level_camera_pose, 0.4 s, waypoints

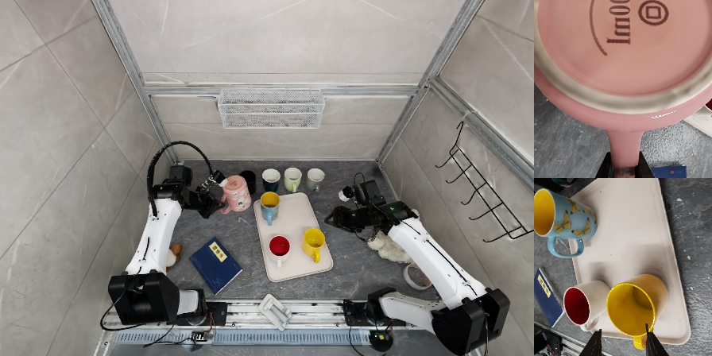R 234 692 372, -45 83 33, 87 49 -4, 33. L -166 661 425, 54 75 37, 67 -12 -73, 16. Camera 891, 0 77 64, 100 0 0
R559673343455583533587549496033 L458665356554575537567488427016

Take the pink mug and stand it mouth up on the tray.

R555665345432562539570572507034 L473660356564558551573476436000
